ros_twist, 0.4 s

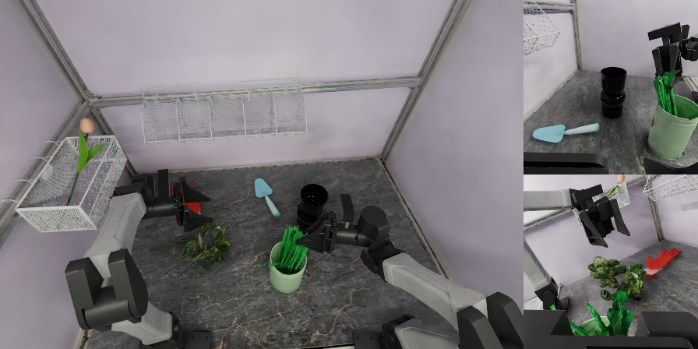R 232 -55 190, 18 98 -6, 91 -19 -37, 18. L 317 217 222, 26 -95 -17, -96 -27 1, 74. Camera -96 43 858, 66 1 -75, 0 -100 -2

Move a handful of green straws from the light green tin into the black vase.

right_twist: {linear: {x: 0.001, y: 0.001, z: -0.001}, angular: {x: 0.00, y: 0.00, z: 0.00}}
right_gripper: {position: 0.013}
left_twist: {linear: {x: -0.001, y: 0.000, z: -0.001}, angular: {x: 0.00, y: 0.00, z: 0.00}}
left_gripper: {position: 0.074}
